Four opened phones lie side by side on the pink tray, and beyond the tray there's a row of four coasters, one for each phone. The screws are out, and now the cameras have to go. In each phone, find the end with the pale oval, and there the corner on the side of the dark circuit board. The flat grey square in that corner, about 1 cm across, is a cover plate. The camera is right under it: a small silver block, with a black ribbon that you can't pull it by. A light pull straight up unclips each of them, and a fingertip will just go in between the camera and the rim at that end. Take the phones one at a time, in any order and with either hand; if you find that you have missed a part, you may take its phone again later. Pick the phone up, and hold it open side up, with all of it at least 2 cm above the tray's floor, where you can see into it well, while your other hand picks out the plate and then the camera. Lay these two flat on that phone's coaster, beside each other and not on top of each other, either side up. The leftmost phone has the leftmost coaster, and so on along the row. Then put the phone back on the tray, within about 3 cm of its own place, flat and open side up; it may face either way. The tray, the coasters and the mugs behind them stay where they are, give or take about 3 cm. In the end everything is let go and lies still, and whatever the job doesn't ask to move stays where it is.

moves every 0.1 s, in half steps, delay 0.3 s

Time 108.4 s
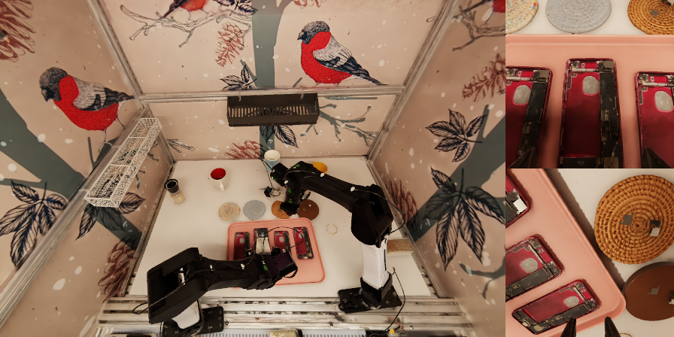C548 R530693360499600506549495587021 L499705325497572569600501504078

L501520504
L501524504
L499530502
L498532501
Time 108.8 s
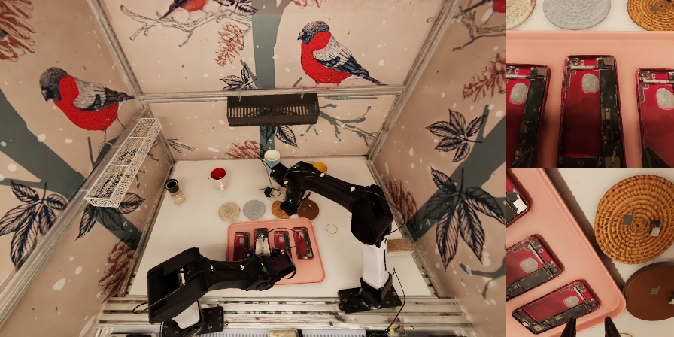C548 R530693360499600506549495587021 L499706325498572569600500503078

L499528502
L499520502
L499514502
L499512502
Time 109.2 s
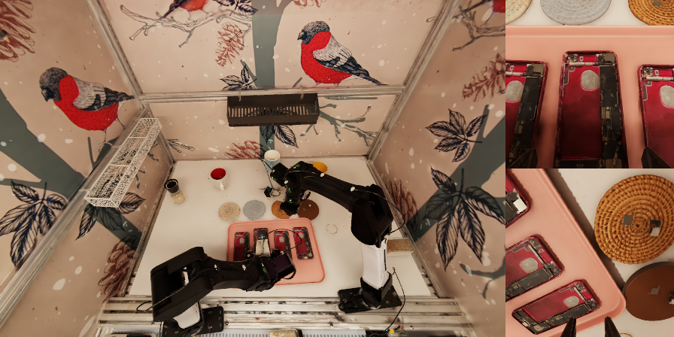C548 R530693360499600506549495587021 L499709325498572569600500503078

L497512503
L496512501
L496510501
L498506501
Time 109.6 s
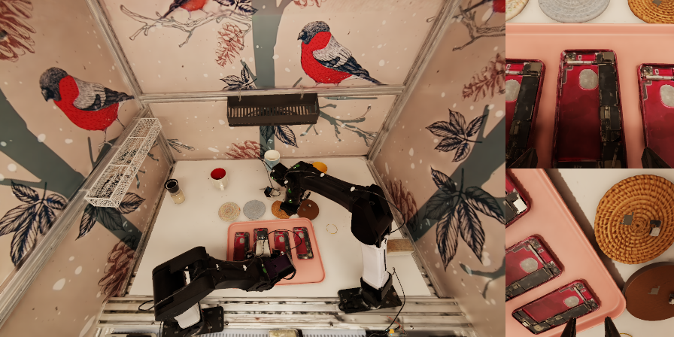C548 R530693360499600506549495587021 L499709325498572569600500503078

hold
hold
hold
hold
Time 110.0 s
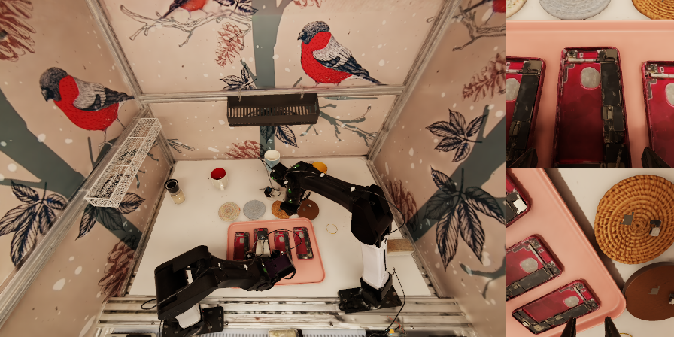C548 R530693360499600506549495587021 L499711325497573569600501503078

L500506500
L500512500502498499500
L500518500
L500518500
L502512501
L502504501
hold
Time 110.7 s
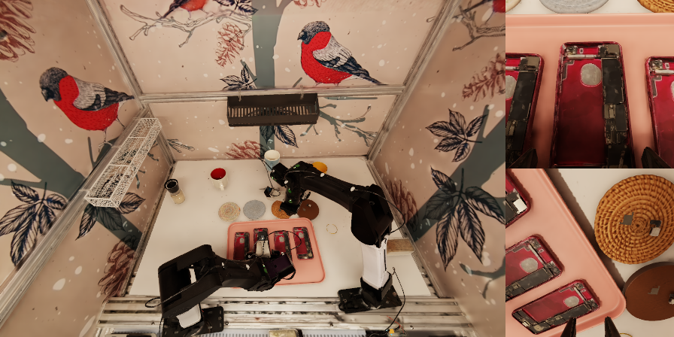C548 R530693360499600506549495587021 L499713325497573568600502503078

L498502499
L495502497
L495502497
L495502497
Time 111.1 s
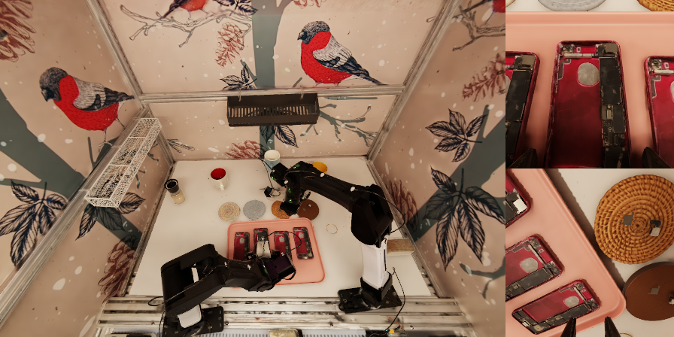C548 R530693360499600506549495587021 L500714326497572569600501503078

L495502497
L496502499
hold
hold
hold
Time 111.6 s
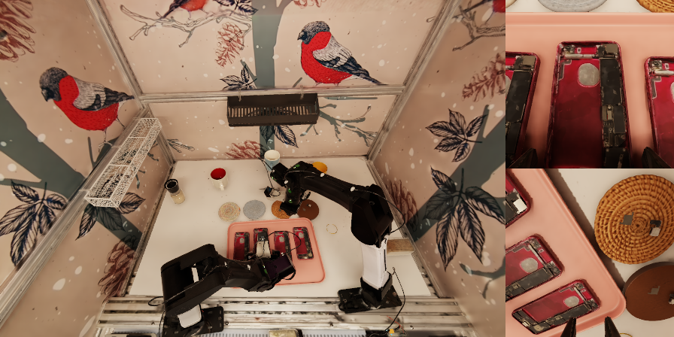C548 R530693360499600506549495587021 L499714326497572569600501503078

L499502498500498500460
L499502498500500500460
L501502498499500498460
L500502500498500501460
L502502499498500501460
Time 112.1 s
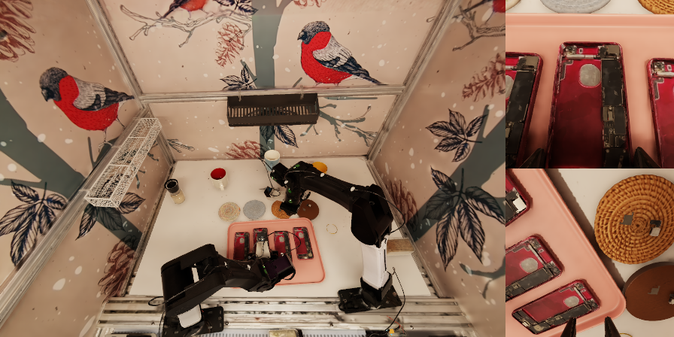C548 R530693360499600506549495587021 L499714326497572570600501504066

L504496499499500498490
L506488500501500496490
L509474502503500489490
L514462505504500484490
L513444503504502484490
L516426504505504486490
R483498482 L505422480506518492490
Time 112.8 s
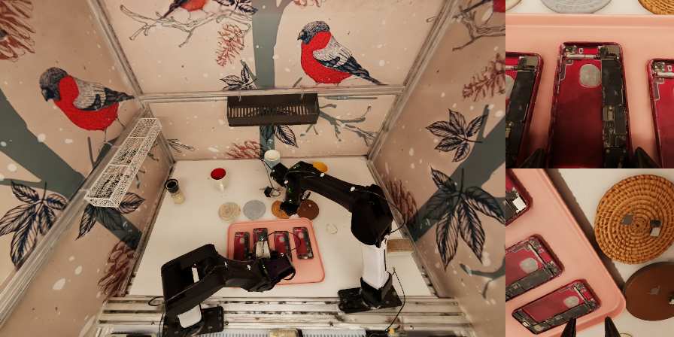C548 R530693360499600506549495587021 L499714326497571570600501504066

R468496463501496502500 L497424455505534497490
R444494434503494505500 L487438427504548501490
R431488417504496509500 L479454412503556505490
R422480407509498512500 L480466414504554509490
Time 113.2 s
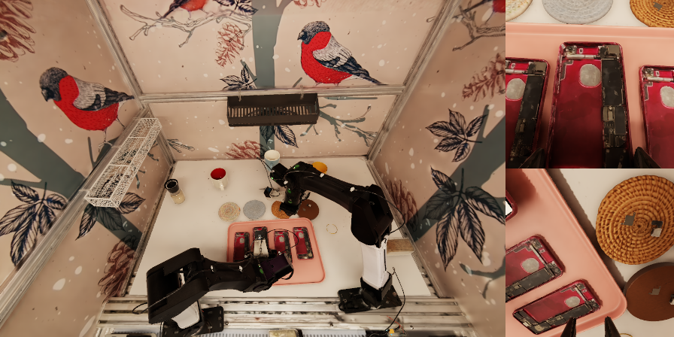C548 R529693358499600506548495588021 L498707324502572570600496501066

R416470408511500518500 L483470420504552509490
R425474418511502518500 L488474439506542507490
R436482428511504518500 L490476453505534505490
R455490448508508514500 L493480475505520503490
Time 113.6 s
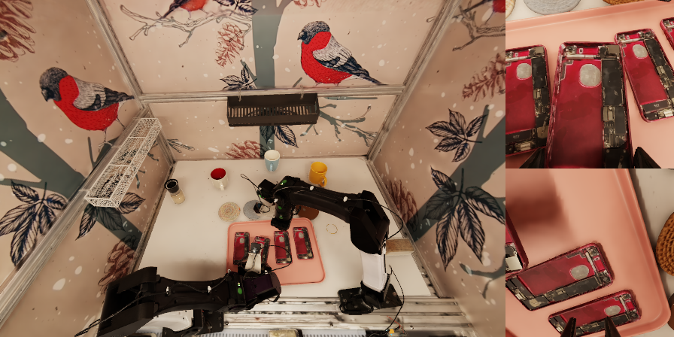C548 R520696345500600504541496591021 L494702311518572567597497478066

R467490461507510513500 L501482489504512501490
R474486480507510513500 L506484500504506499490
R480482489507510511500 L509484502505504497490
R485478500507508511500 L511482501505504495490
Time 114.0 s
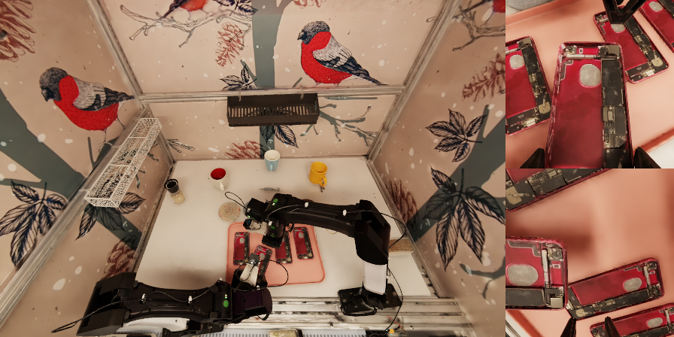C548 R509696329496600506537495593021 L491700302527573563591501460066

R489476505507508511500 L511482501505504495490
R492476508506506509500 L509482504505502495490
R494476508506506509500 L509484504505502495490
R494476508506504509500 L509486504
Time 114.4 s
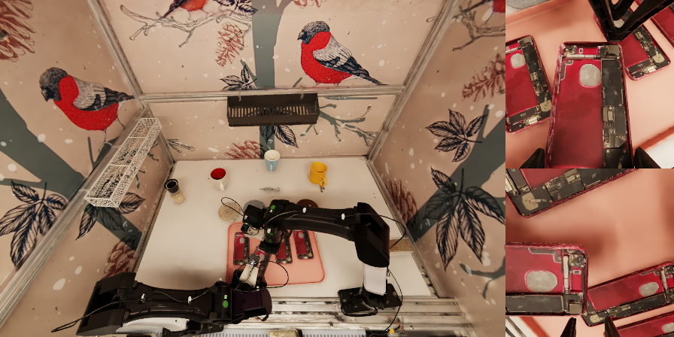C548 R507697325495600507539496592021 L490700302527573563591502459066

R494476508506504509500 L507490504
R496478507506502507500 L507490504
R497486505503502505500 L505492503
R499496504 L505492503
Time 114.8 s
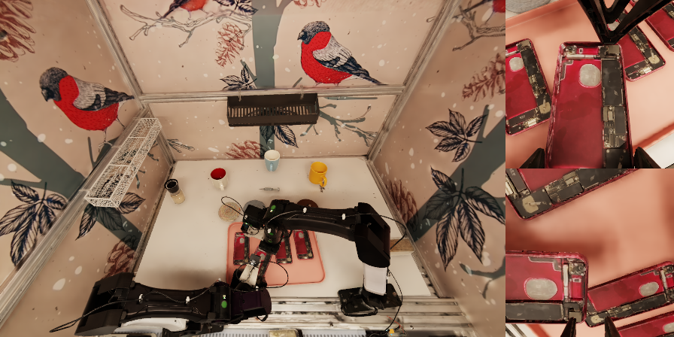C548 R507697326494600508541496591021 L491699302528572563590502457066

L502494501
L502496501
L502496501
hold
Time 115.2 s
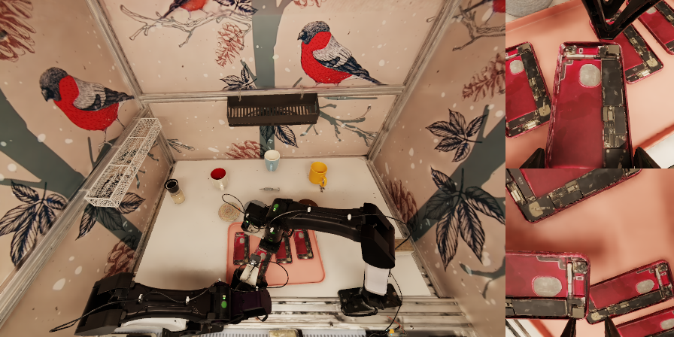C548 R507694326491599509541496591021 L491699302529571564590502457066

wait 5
R498504494499502498500
R497506488500504500500
R496510486500506500500
R494510483
R492506484
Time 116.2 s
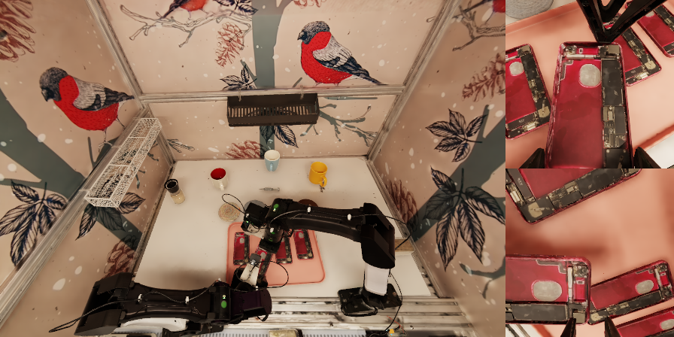C548 R507694326491599509542495591021 L492698302529571564590501457066

R491500490
R494500493
R495498495
R497498495
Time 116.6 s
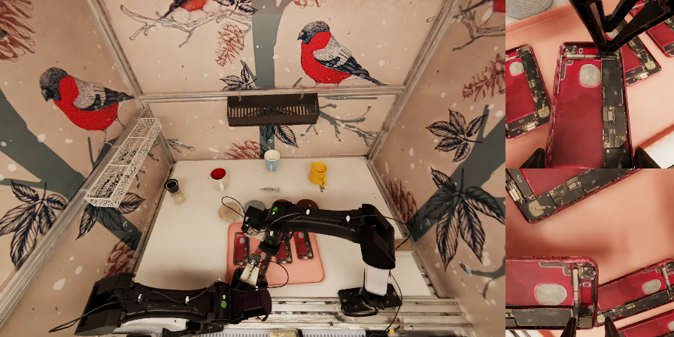C548 R507696324492599509544495590021 L492698302529571564590501457066

R497498495
R497498495
R497498497
hold
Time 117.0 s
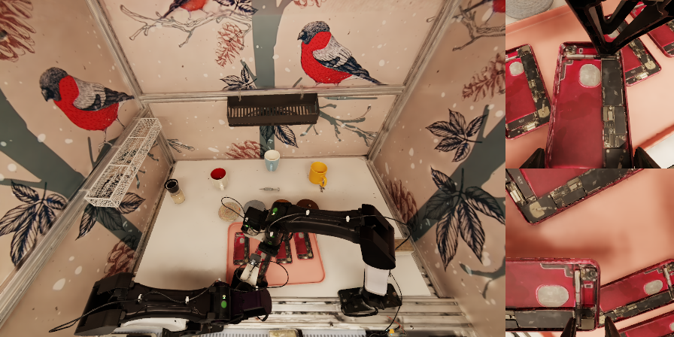C548 R506696324492599509544495590021 L492698302529571564590501457066

hold
hold
hold
hold
hold
hold
hold
hold
R499496498
R499496498
R498498499
R498498501
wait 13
R500498500500500500491
R502498499500500500491
R502500499499500498495
R502504499
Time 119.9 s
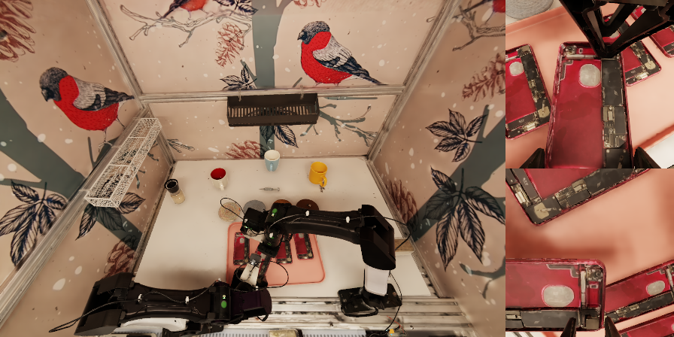C548 R506696323491599510544495590019 L492698302529571564590501457066

R502510499499500496500
R504518499498500494500
R504518499
R501518498
R503518497
R503518497497500495500
R503518497497500495500
R503518497497500495500
R503516497
R501516498
R501512498
R502506499
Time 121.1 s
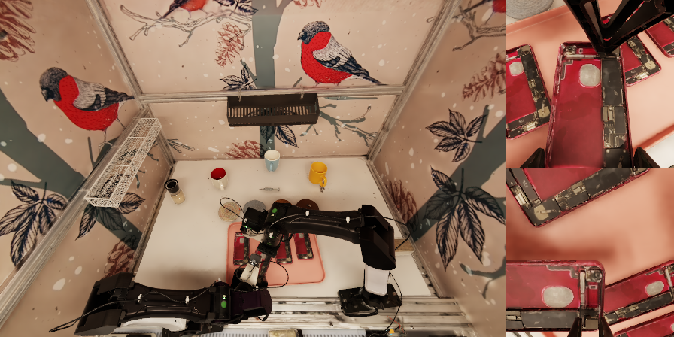C548 R505696323491599510544495590013 L492698302529571564590501457066

hold
hold
hold
R500502500
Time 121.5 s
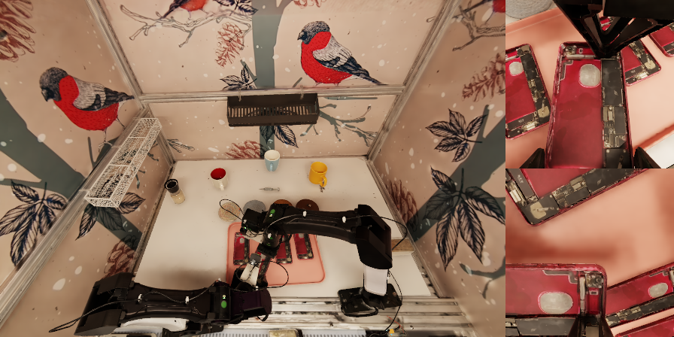C548 R506698323493599509544495590013 L492698302529571564590501457066

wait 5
R501502498
R505502497
R503502497
R503502497
R505502497
R505502497
R503502497
R503500497
R504500499
R504500499
R504498499
R504498501
R504496501
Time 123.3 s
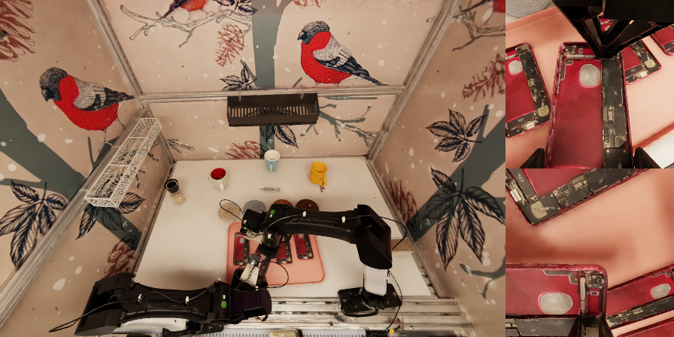C548 R505698323493599508544496590013 L492698302529571564590501457066

R504496501
R504496501
R504496501502500499495
R504496501502500499495
R500496500500500500495
R500496500500500500495
R499496498500500500495
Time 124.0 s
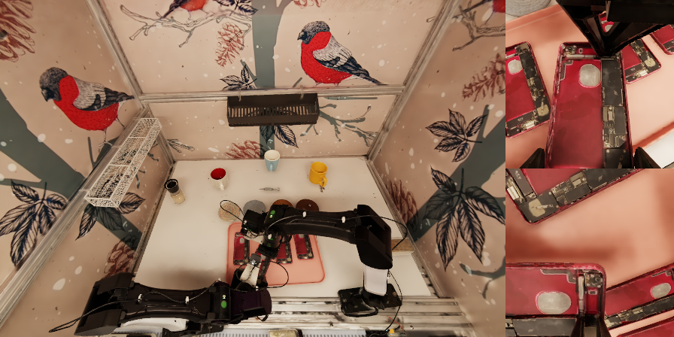C548 R506699323494599509544495590009 L492699302530572563590501457066

R498496499500500500495
R500496500500500500508
hold
hold
hold
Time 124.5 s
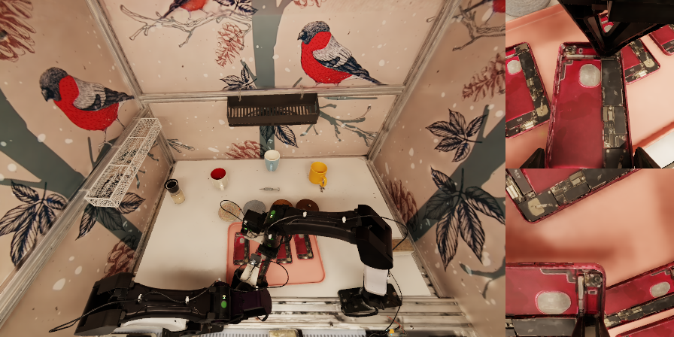C548 R506698323494599509544495590009 L492698302530572563590501457066

hold
R498492499
R498484499
R498474499
R499464496 L497504497
R498450494 L497508495
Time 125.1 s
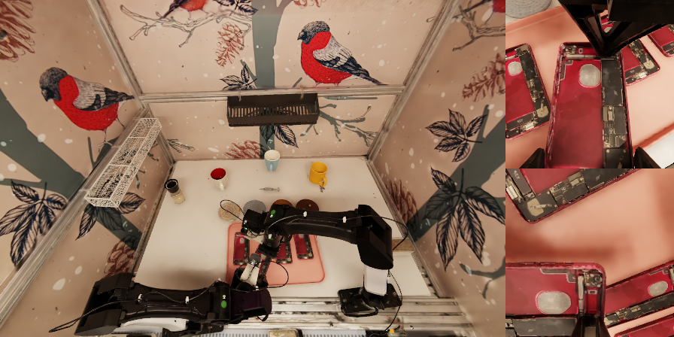C548 R506698323494599510544494590009 L492698302530571564590501457066

R496438493 L495508495495502503490
R486444516500500506500 L497508495495502503490
R479458539500502508500 L498508494494502502490
R470488574501504510500 L502506493
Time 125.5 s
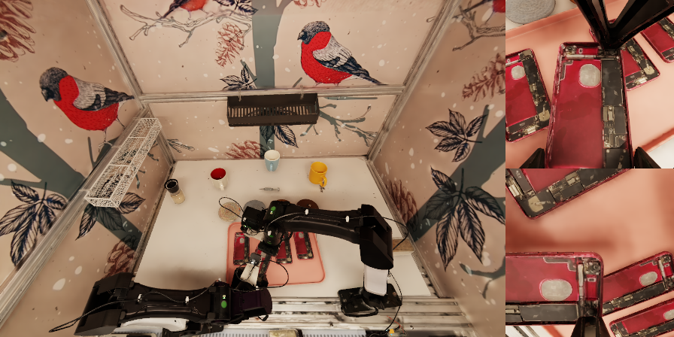C548 R507693324496599510544493589009 L492697303530569566591501458066

R463516605501506510500 L502506493
R456546627502506508500 L502506493
R449558631502504508500 L503504495
R443556631503502512500
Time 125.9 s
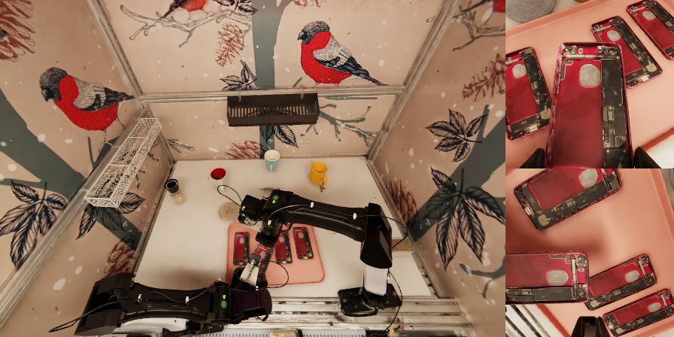C548 R504683327491599512546493589009 L491698303529570565591502458066

R437550632506502517500
R439552632506502517500
R442558633506502517500
R446568619506502515500
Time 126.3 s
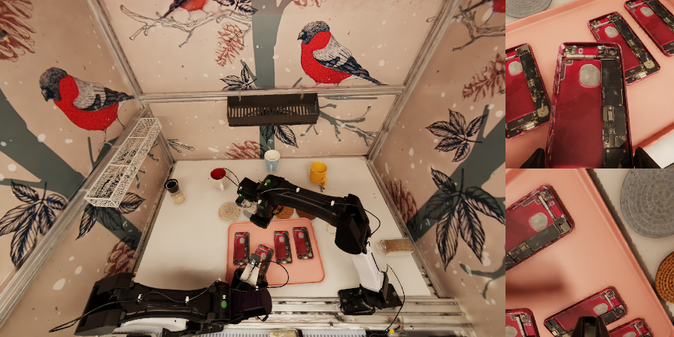C548 R499690349490599514552493585009 L492698302530571564590501457066

R455578605505502511500
R467580573503500510500
R472576551503498510500
R484570527500498506500
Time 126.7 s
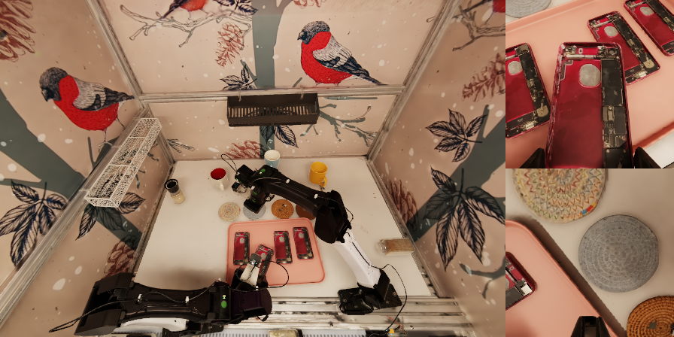C548 R491696369484597519557493582009 L492698302530571563590501457066

R487568520497496503500
R489568515
R491568515496498499500
R491558515
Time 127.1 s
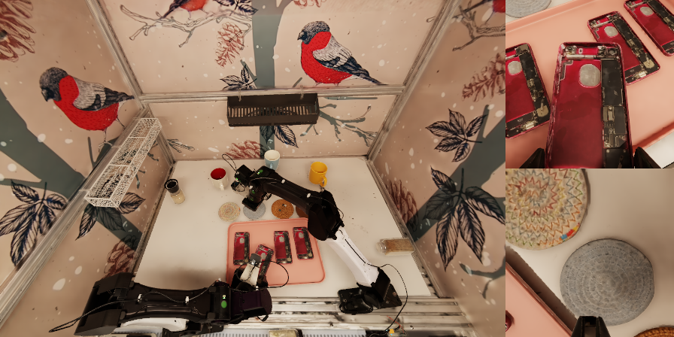C548 R489702375483596520558493581009 L492698302530571563590501457066

R493552514
R493544514
R493542514
R493538514
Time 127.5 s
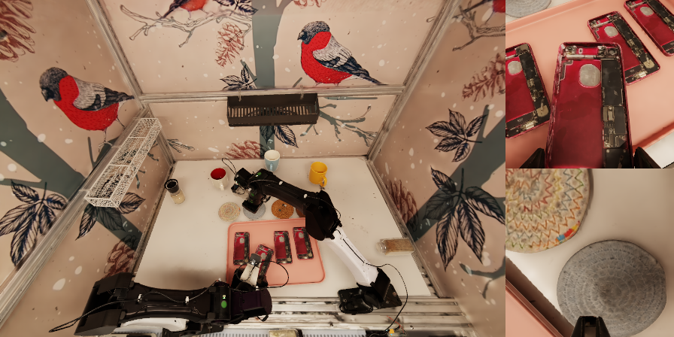C548 R489707374485597518557494582009 L492698302530571563590501457066

R493534514
R493536514
R493536514
R497534511
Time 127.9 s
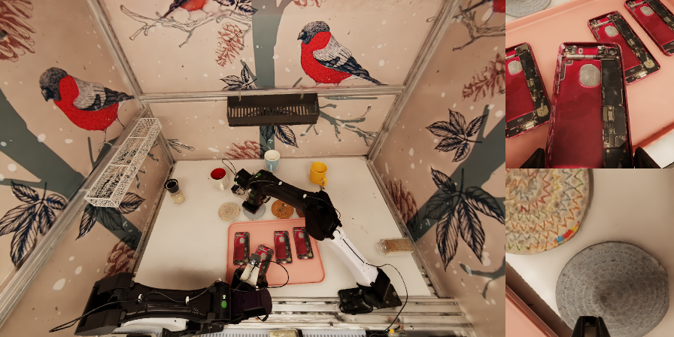C548 R489708374485597518557494582009 L492698302530571563590501457066

R500528506
R501516502
hold
R498496499
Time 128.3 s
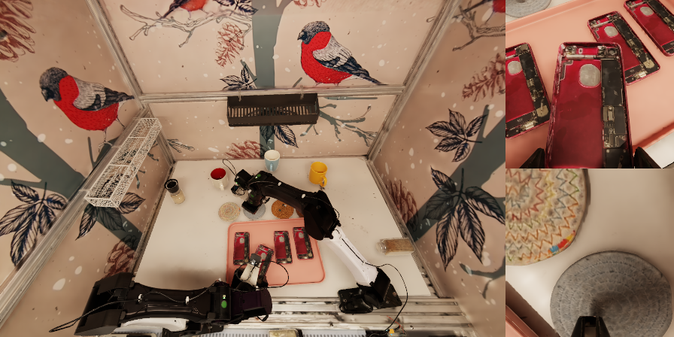C548 R488712376484597518558494582009 L492698302530571563590501457066

hold
hold
hold
hold
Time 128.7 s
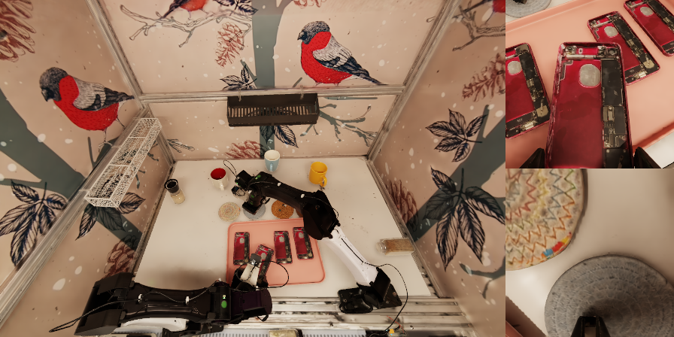C548 R488713376483597518557495582009 L492698302530571563590501457066

R499498498498500499514
R499498498498500499505
hold
hold
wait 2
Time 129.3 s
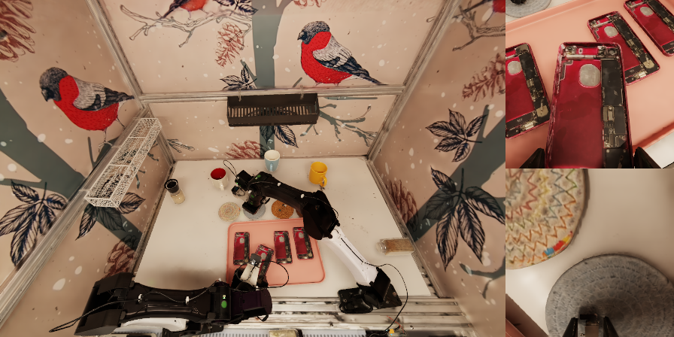C548 R488713376484597517557495582019 L492698302530571563590501457066

hold
hold
hold
hold
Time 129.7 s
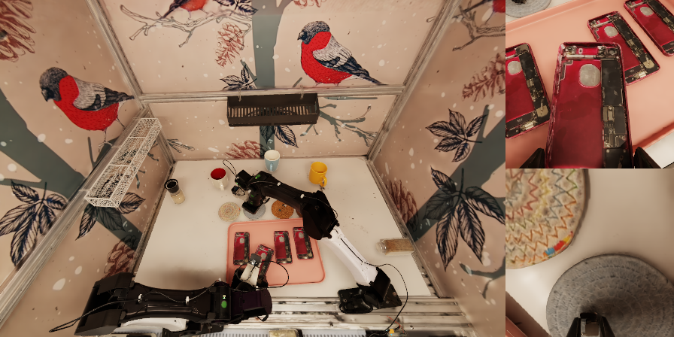C548 R488713376484597517557495582014 L492698302530571563590501457066

hold
R501498502501500502494
R501498502501500502494
hold
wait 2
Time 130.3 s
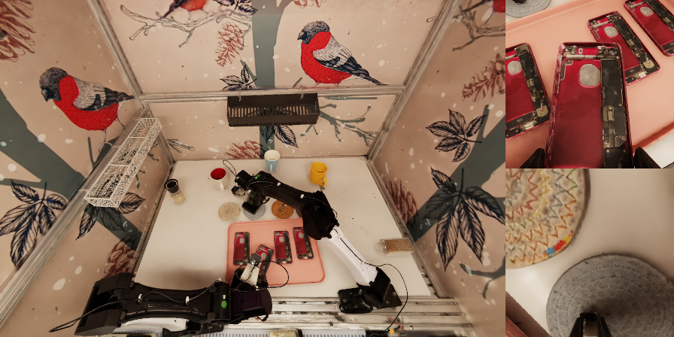C548 R488713376484597517557495582011 L492698302530571563590501457066

hold
hold
hold
hold
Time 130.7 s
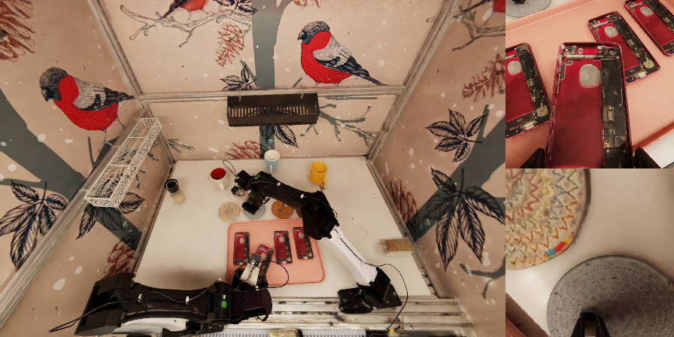C548 R488713376484597517557495582009 L492698302530571563590501457066

hold
R500492500
R501488502502500501500
R499480502
